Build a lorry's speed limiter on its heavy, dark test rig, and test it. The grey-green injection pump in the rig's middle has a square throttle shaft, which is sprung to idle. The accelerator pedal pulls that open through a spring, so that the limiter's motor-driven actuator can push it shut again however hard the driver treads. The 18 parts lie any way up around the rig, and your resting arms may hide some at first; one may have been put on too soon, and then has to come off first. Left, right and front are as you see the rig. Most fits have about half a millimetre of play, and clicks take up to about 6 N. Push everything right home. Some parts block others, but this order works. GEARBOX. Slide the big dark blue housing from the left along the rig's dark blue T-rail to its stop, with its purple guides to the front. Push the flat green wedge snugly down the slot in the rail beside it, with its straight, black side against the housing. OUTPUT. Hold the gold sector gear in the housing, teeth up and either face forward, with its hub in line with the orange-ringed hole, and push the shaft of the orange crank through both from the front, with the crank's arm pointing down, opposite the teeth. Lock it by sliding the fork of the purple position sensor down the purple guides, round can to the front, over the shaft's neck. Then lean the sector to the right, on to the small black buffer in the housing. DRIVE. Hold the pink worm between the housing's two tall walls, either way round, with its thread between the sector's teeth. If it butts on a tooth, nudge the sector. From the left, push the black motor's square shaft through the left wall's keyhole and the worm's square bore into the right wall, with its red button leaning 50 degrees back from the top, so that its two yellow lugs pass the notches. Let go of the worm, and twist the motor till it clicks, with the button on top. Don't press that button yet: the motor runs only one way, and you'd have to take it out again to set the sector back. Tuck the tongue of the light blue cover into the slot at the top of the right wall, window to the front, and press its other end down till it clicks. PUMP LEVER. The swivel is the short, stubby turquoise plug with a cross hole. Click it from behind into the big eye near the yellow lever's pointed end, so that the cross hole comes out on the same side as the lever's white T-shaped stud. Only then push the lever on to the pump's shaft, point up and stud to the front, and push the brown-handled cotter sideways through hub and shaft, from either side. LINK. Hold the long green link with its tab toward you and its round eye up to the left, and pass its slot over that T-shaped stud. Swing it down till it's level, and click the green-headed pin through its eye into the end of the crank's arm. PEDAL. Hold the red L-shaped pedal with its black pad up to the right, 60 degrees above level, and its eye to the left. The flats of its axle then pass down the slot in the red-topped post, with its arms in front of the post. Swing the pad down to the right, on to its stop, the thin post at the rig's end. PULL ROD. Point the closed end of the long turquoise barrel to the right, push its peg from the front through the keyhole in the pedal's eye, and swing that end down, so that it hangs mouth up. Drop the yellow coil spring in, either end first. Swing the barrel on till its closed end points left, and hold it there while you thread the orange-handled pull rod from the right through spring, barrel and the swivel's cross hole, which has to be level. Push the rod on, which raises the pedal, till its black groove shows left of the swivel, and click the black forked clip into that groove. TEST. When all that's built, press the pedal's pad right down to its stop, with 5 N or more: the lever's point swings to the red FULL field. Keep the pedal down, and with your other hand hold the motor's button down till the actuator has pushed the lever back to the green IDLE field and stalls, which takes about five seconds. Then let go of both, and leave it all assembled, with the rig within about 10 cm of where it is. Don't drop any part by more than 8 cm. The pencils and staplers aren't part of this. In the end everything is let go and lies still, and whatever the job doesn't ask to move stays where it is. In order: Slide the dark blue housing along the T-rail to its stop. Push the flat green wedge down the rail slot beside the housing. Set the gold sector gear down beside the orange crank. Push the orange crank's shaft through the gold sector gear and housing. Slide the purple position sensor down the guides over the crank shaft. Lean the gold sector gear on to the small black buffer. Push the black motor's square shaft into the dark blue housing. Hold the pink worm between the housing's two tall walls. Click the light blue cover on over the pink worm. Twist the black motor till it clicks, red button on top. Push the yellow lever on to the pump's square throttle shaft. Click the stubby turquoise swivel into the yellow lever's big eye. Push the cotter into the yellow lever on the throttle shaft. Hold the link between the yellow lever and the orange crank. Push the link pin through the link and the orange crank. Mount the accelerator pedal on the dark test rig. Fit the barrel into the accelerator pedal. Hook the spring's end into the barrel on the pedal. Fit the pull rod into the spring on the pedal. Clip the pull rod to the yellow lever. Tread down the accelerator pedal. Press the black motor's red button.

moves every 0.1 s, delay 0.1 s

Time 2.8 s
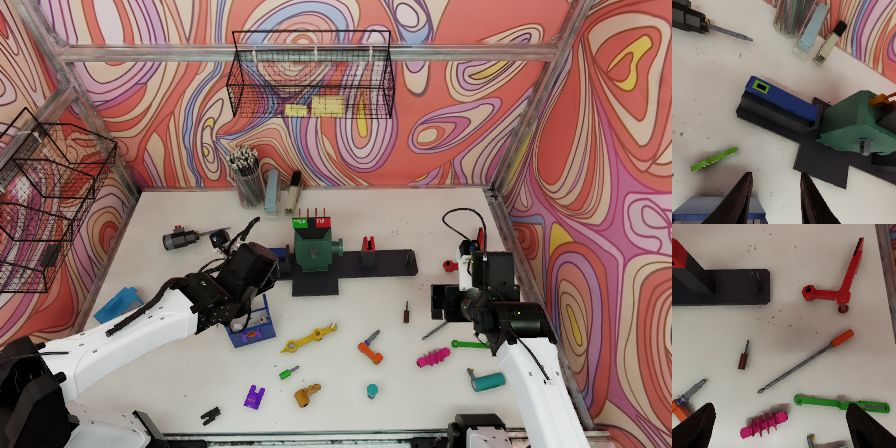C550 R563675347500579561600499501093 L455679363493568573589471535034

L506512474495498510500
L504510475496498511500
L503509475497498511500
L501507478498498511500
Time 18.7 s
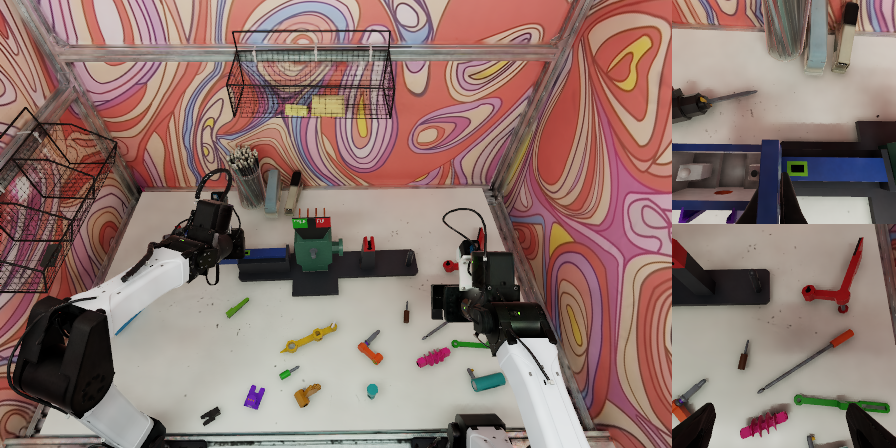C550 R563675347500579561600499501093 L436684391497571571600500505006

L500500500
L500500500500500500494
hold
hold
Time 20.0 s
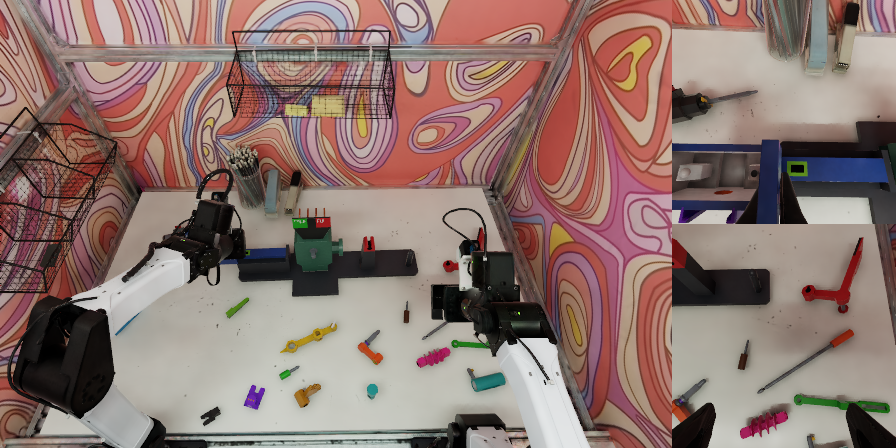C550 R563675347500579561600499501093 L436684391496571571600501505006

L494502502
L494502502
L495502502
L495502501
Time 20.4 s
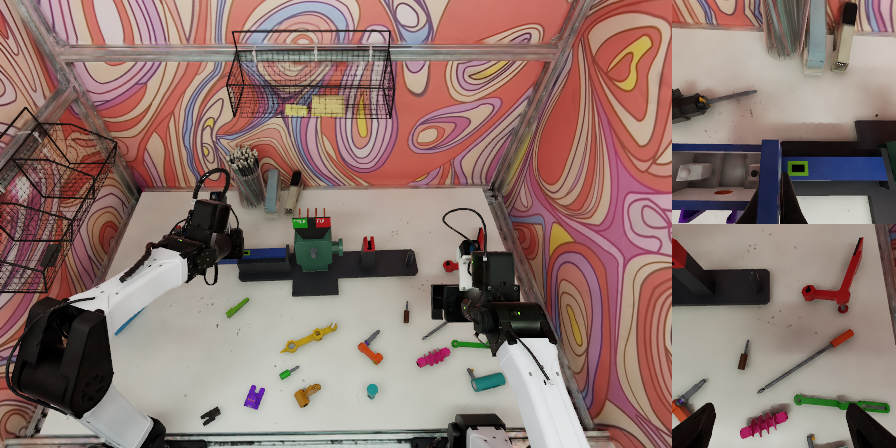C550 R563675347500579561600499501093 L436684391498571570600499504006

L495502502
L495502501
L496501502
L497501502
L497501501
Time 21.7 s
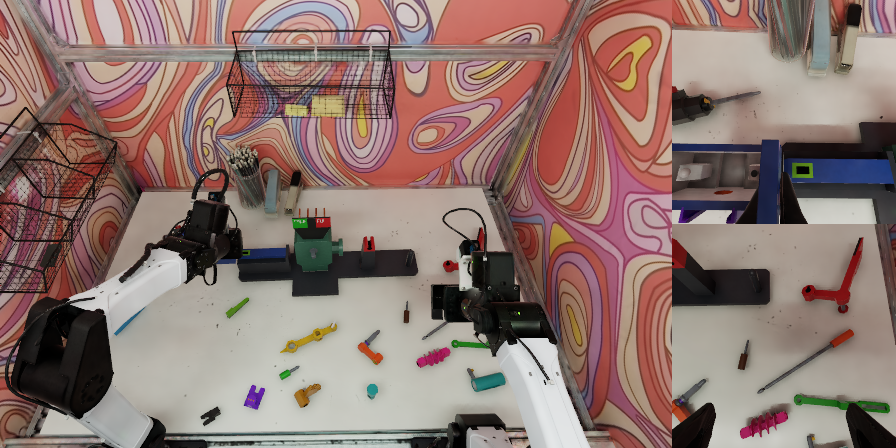C550 R563675347500579561600499501093 L434684391496570571600500505006

L504501499499500500494
L505502499
L506502500
L506502500
L507502500
L509502500
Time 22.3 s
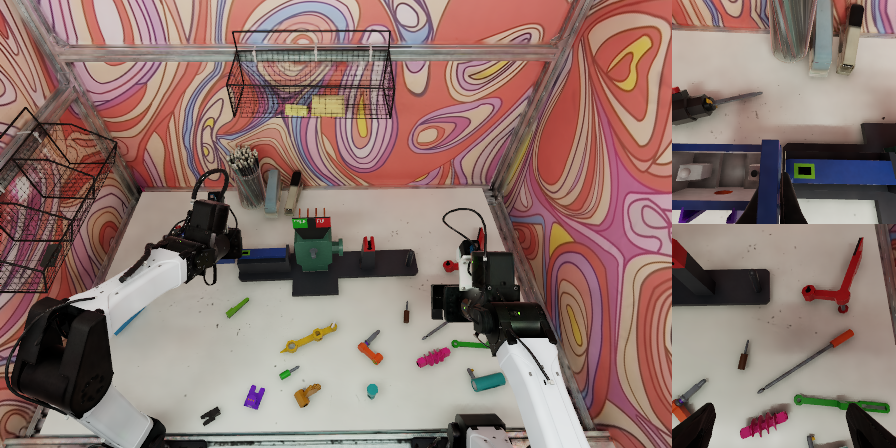C550 R563675347500579561600499501093 L434684391496570571600501505006

L511502500
L512502501
L513501501498501498494
L514500502
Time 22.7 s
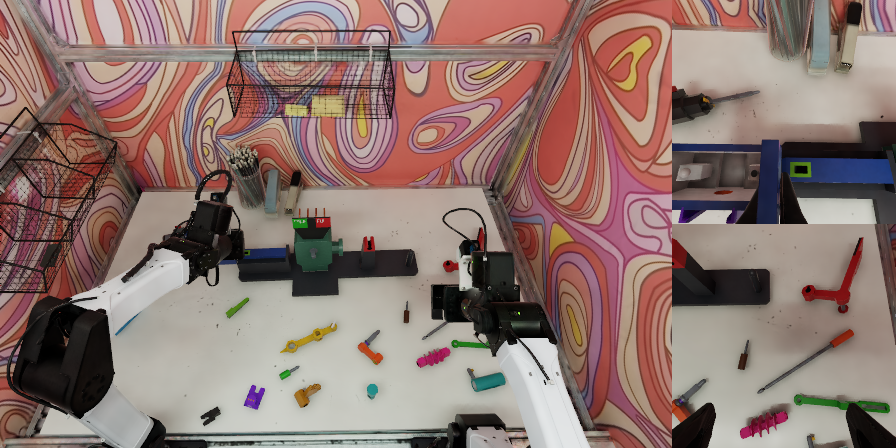C550 R563675347500579561600499501093 L435684391495570571600501505006

L516499501499501497494
L516499501499501497494
L517499501499502496494
L518499501499503496494
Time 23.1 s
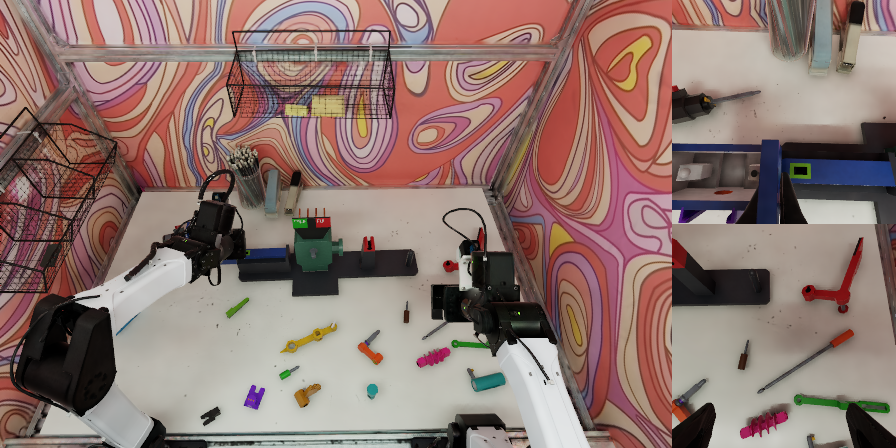C550 R563675347500579561600499501093 L436684391494570571600503506006

L517499501499503496494
L515499501499503496494
L515499501499503495494
L515499501499503495494
L515499501499503496494
L515499501499503496494
L515499501499503495494
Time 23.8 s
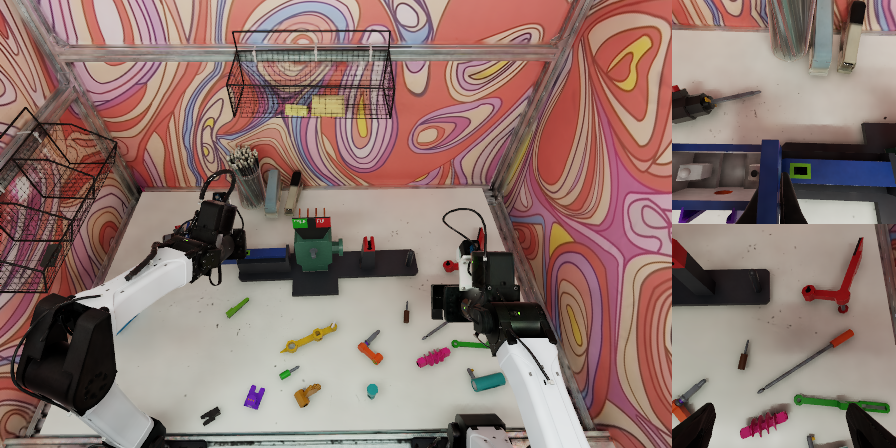C550 R563675347500579561600499501093 L436684391493571571600503507006

L514499501499503495494
L513499501500503496494
L513499501500503496494
L512499501500503496494
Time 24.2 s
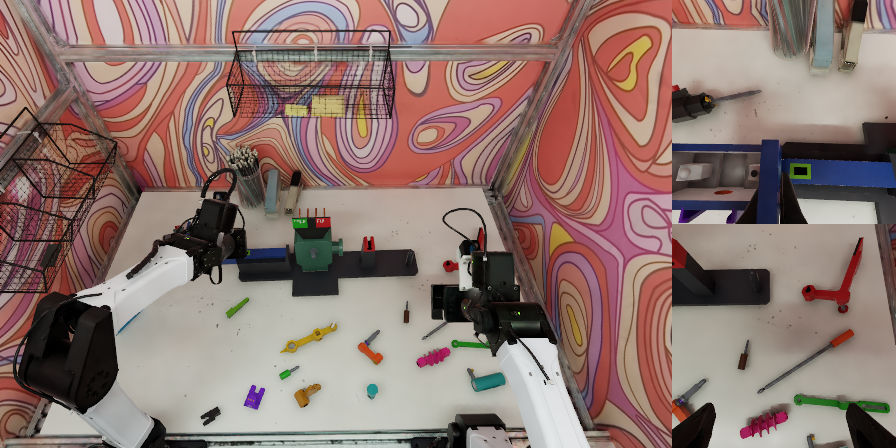C550 R563675347500579561600499501093 L436685391492571570600504507006

L512499501501503496494
L511499501501503496494
L511499500501503496494
L512499500501503496494
L512499500501503496494
L511499500501503496494
L511499500501503496494
L511499500501503496494
L505499501501501497494
L498500502501500499494
L497500502
L495500501500500500494
L494500501500501499494
L493500501
L491500500500501497494
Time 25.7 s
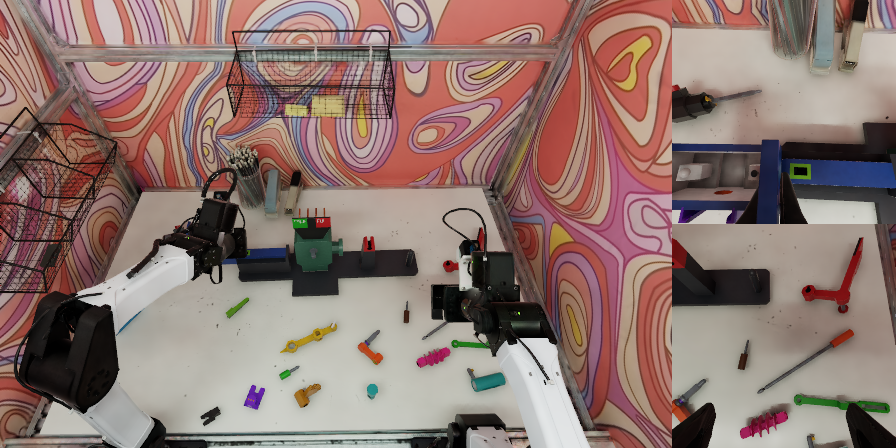C550 R563675347500579561600499501093 L436685391492572569600504507006

L489499499
L490499499
L491499498
L491498498
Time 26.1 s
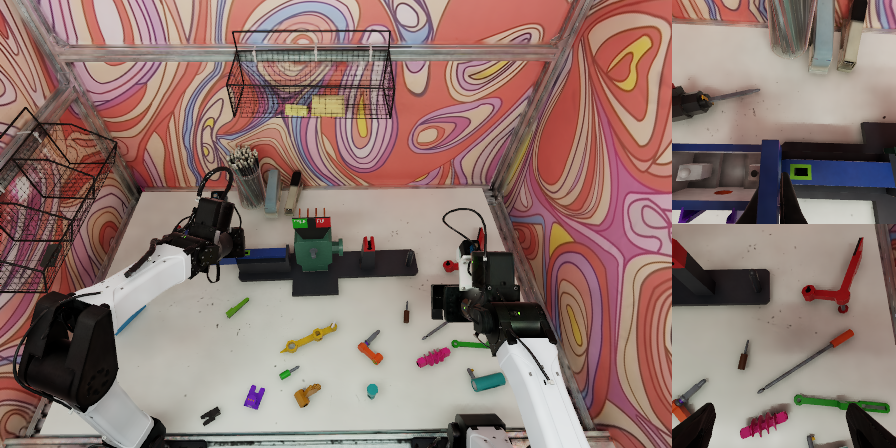C550 R563675347500579561600499501092 L435685392495572569600501507006

L491498498
L492498498
L492498498
L492498498
L493498498
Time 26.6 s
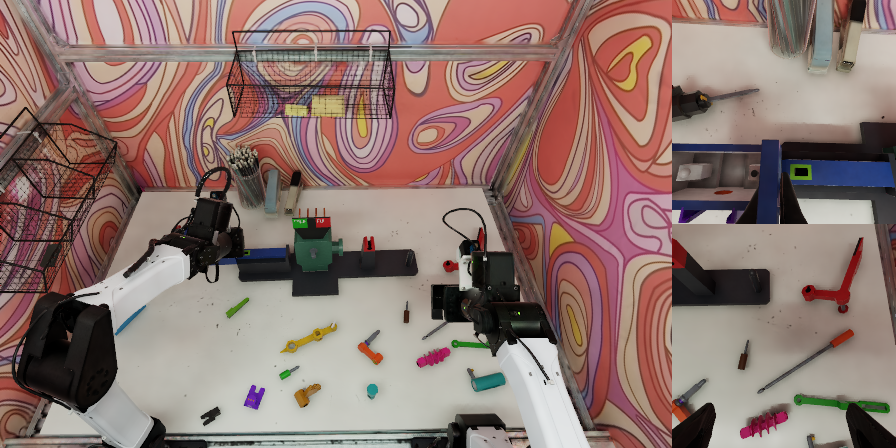C550 R563675347500579561600499501092 L435685392496572569600499506006

L493498498
L493499499
L494499499
L496500499
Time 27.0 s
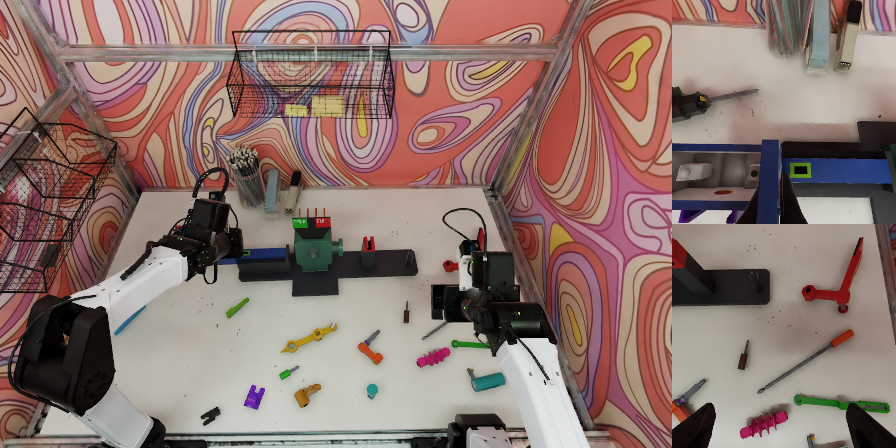C550 R563675347500579561600499501092 L435685391498572570600499505006

L497501499
L496501499
L496501499
L497501499
L497501499
L497501500
L497501500
L498501500
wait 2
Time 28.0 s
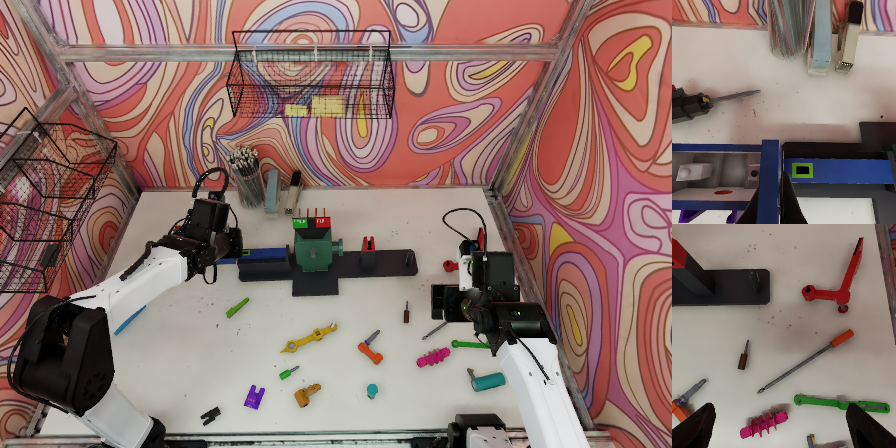C550 R563675347500579561600499501092 L434684391497571570600500505006

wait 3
L502501499
L504501498
L504501499
L504501499
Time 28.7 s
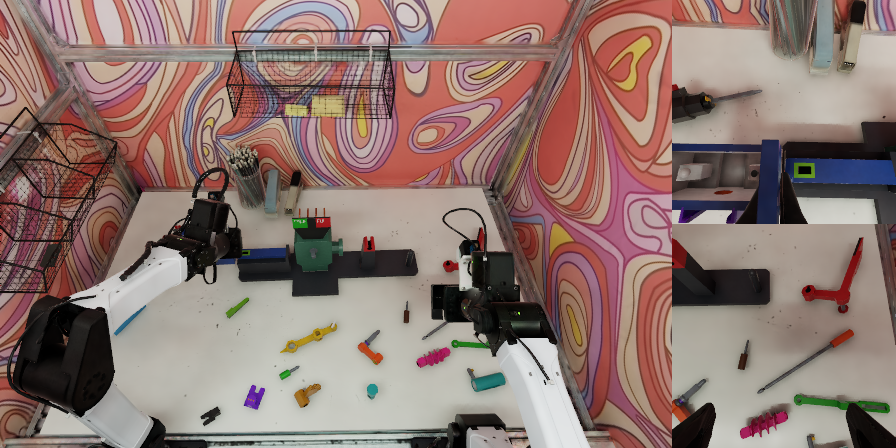C550 R563675347500579561600499501092 L434684391496572570600500506006

L506501500
L508501500
L508501500
L508500501
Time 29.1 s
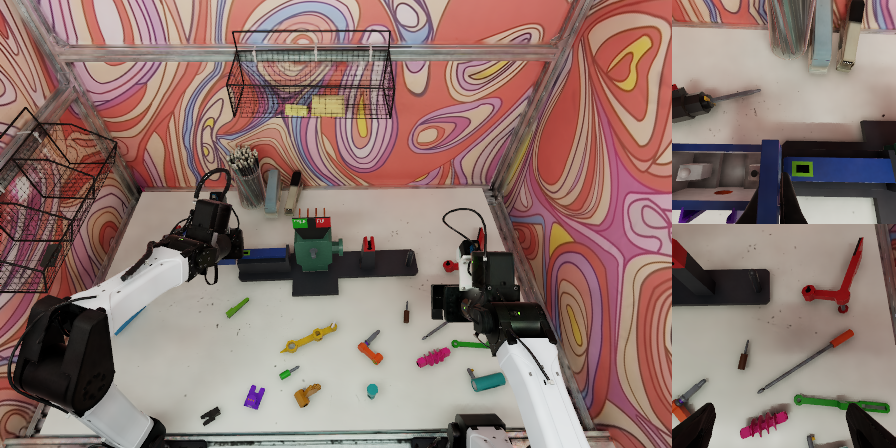C550 R563675347500579561600499501092 L435684391496571570600501505006

L508500502500500498494
L510500502
L512500503500501497494
L515500503500501496494
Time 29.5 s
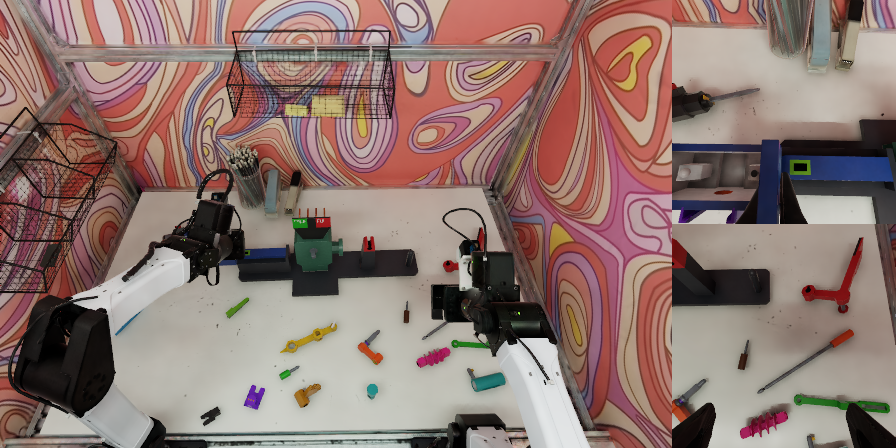C550 R563675347500579561600499501092 L436684390495571570600502505006

L515500503500501496494
L517500504500502496494
L518500504500502495494
L516500504500503495494
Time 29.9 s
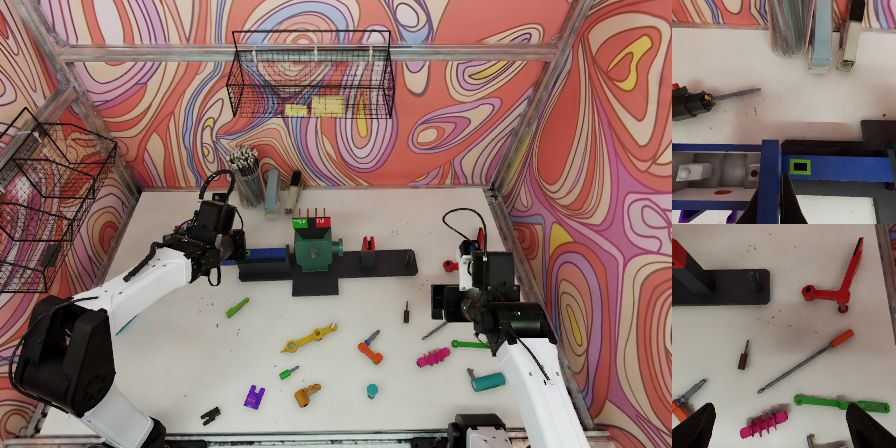C550 R563675347500579561600499501092 L436684390493571570600503506006

L514500505500503495494
L515500505500503495494
L515500505500503495494
L515500505500503495494
L515501505500503495494
L515500505500503495494
L514500504500502495494
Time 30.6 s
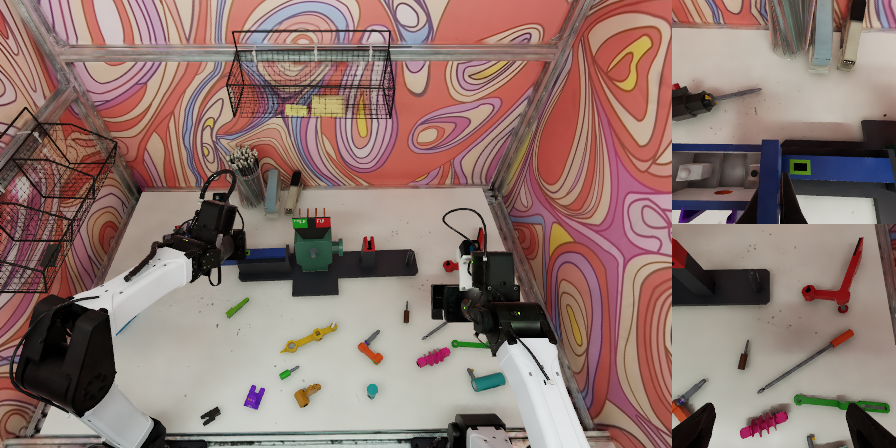C550 R563675347500579561600499501092 L436684390493571570600503507006

L513500503501502495494
L513499503501503495494
L512499502501503495494
L512499502501503495494
L512498502501503495494
L512499502501503495494
L512499502501503495494
L512498502501503495494
L512499502501503495494
L512499502501503495494
L512499502501503495494
L512499502501503495494
L512499502501503495494
L512498502501503495494
L505499502501501497494
L498500503501500499494
L497500502
L495500502500500500494
L494500502500501499494
L493499503500501498494
L491499502
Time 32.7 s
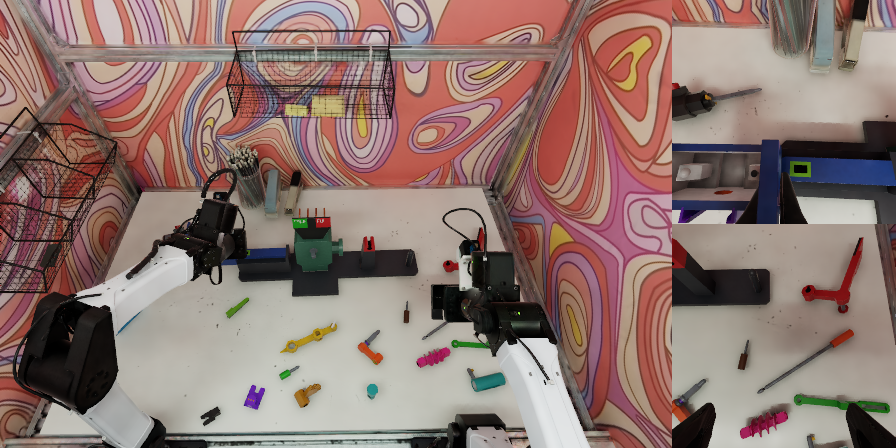C550 R563675347500579561600499501092 L436685391493572569600503507006

L490498502501501498494
L490498502
L491498501
L492498501
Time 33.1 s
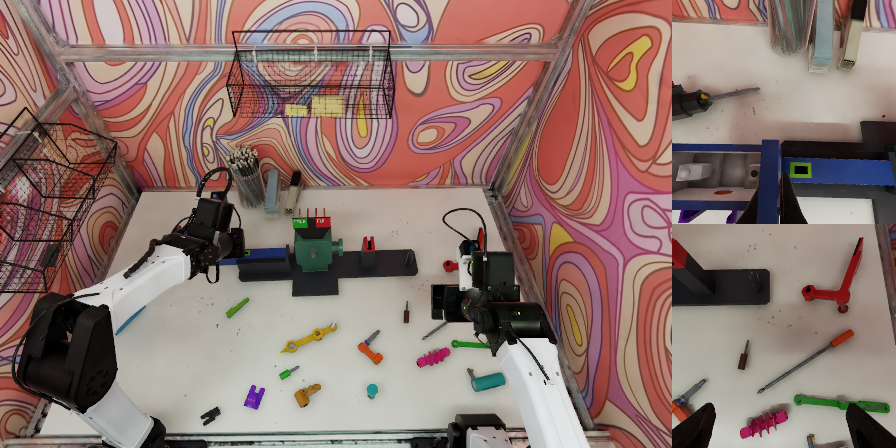C550 R563675347500579561600499501092 L435685391495573569600500506006

L492497501
L492497501
L492497501
L492498500
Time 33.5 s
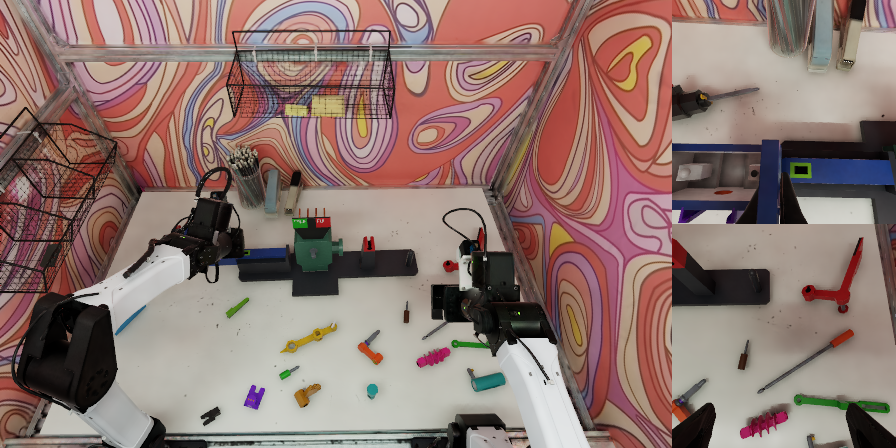C550 R563675347500579561600499501092 L435685392496573569600500506006

L492498500
L493498499
L494497498
L494497497
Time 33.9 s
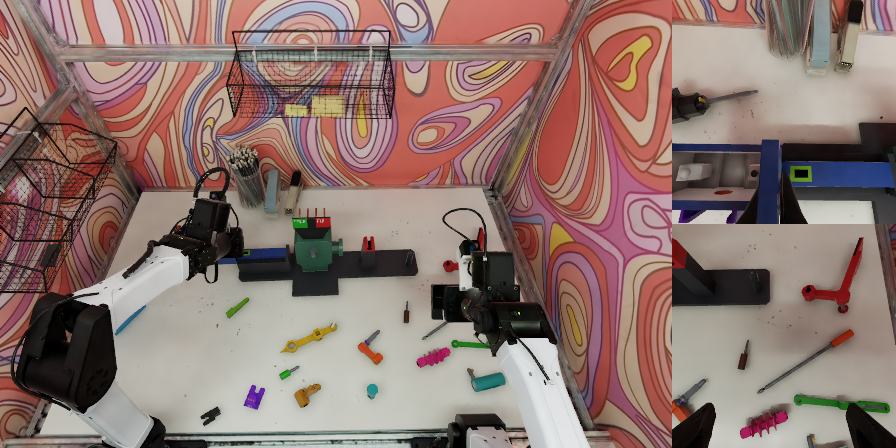C550 R563675347500579561600499501092 L435685392497572570600499505006

L495498497
L496499498
L497502498
L496504498
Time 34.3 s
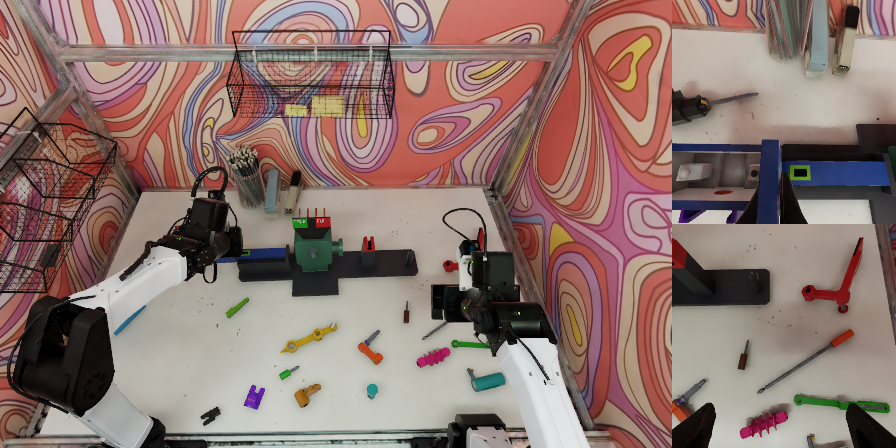C550 R563675347500579561600499501092 L435684392498571571600498505006

L497504498
L497504498
L497504498
L496504499
L497504498
L498503498
L499503498
L498503499
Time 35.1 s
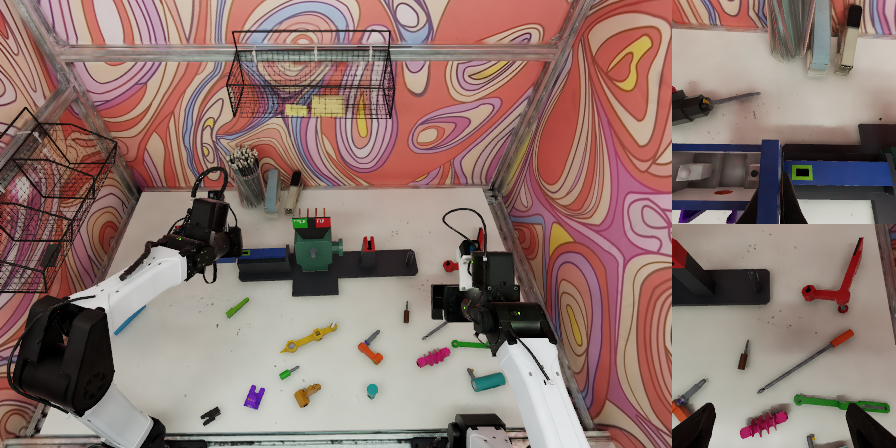C550 R563675347500579561600499501092 L434684392497571570600499505006

L499502500
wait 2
L502501500
L504501500
L505501500
L505501500
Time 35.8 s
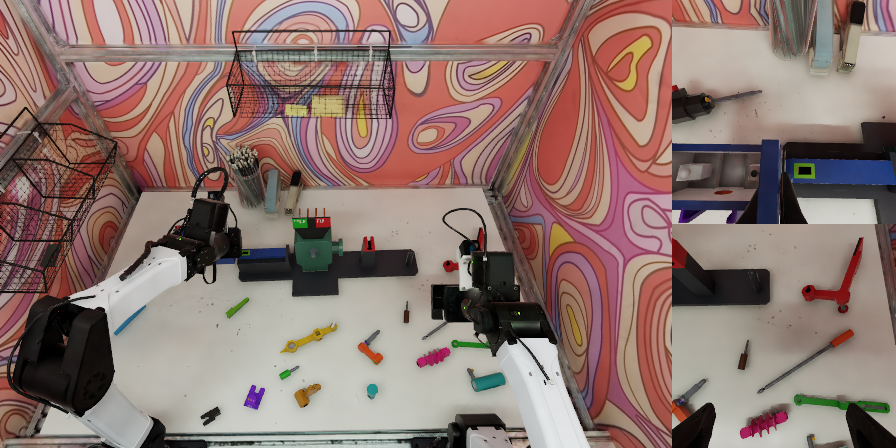C550 R563675347500579561600499501092 L434684391496571570600500506006

L507501500
L508501501
L507501501
L507501502
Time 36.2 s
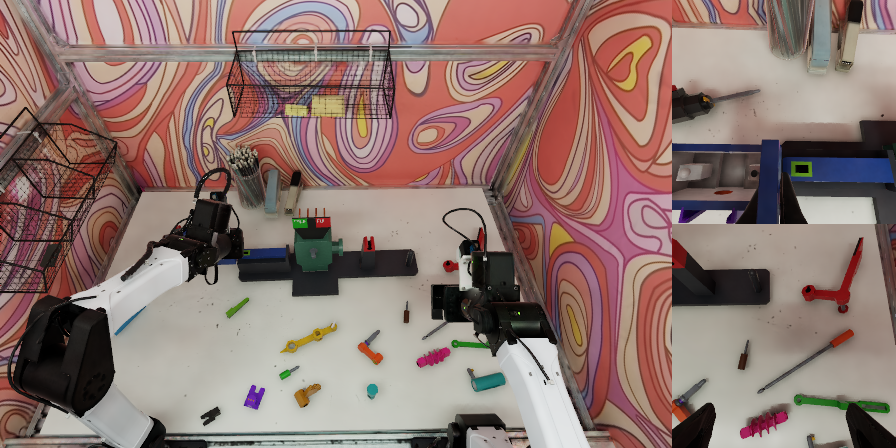C550 R563675347500579561600499501092 L435684391496571570600501505006

L508501502
L510500502500500498494
L512501503500500497494
L515501503500501496494
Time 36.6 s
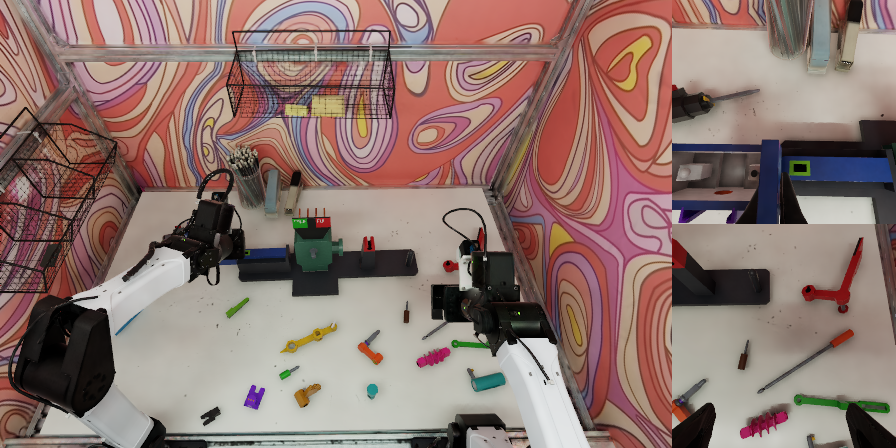C550 R563675347500579561600499501092 L436684391495571570600502505006

L515501503500501496494
L517501503500502496494
L518501503500503495494
L516501504500503495494
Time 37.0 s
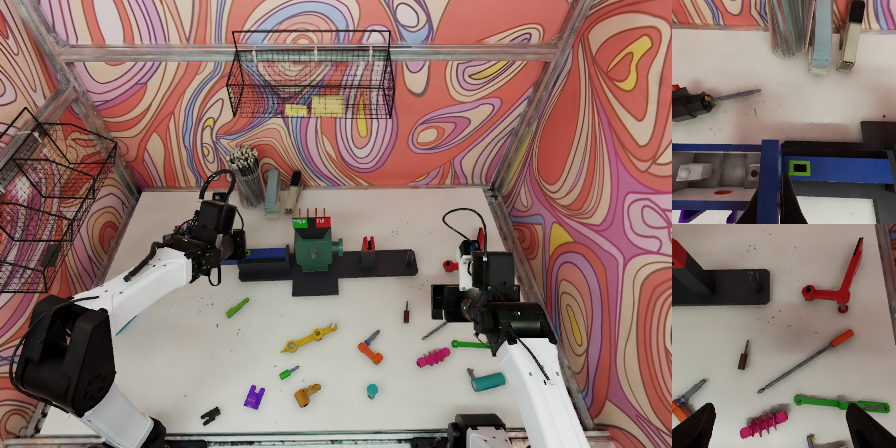C550 R563675347500579561600499501092 L436684391493571570600503507006

L515501504499503495494
L515501504499503495494
L515501504499503495494
L515501504500503494494
L515501504500503494494
